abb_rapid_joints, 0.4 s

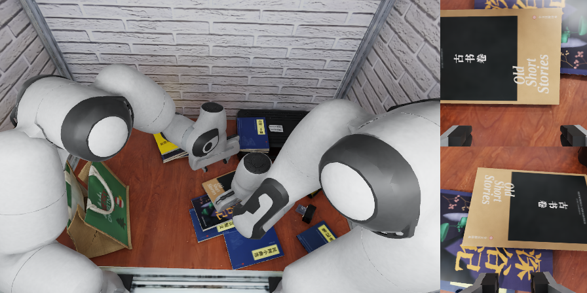R joints 16 -1 12 -171 -13 179 56, 290 -124 103, 14 7 -99, 52 -86 1, 26. L joints -21 27 -15 -124 3 147 159, 441 -38 92, -9 -5 -100, -47 88 0, 75. Camera -115 -40 891, 63 -1 -78, 1 -100 3
T_ROB_R: MoveAbsJ [16.4,-1.3,12.4,-171.3,-12.8,179.1,55.6], vmax, fine, tool0;
T_ROB_R: g_MoveTo 26.2;
T_ROB_L: MoveAbsJ [-21.4,26.9,-15.2,-123.6,3.2,146.9,159.1], vmax, fine, tool0;
T_ROB_L: g_MoveTo 75.2;

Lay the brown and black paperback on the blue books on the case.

T_ROB_R: MoveAbsJ [26.8,2.2,-1.1,-170.6,-25.0,181.5,67.6], vmax, fine, tool0;
T_ROB_R: g_MoveTo 25.8;
T_ROB_L: g_MoveTo 77.4;
